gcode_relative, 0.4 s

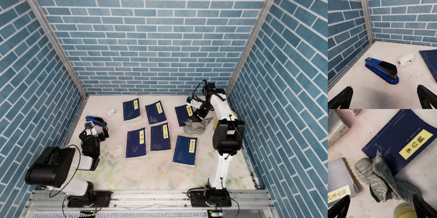R 437 -281 138, 19 24 -95, 82 -58 2, 94. L 353 346 118, 93 32 -17, 32 -95 -3, 94. Camera -134 -58 887, 64 -1 -77, -1 -100 1

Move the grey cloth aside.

T1 G91 G1 X-0.4 Y-0.3 Z0.1
T2 G91 G1 X0.0 Y0.0 Z0.0 A0.0 B0.0 C0.0 S94.3
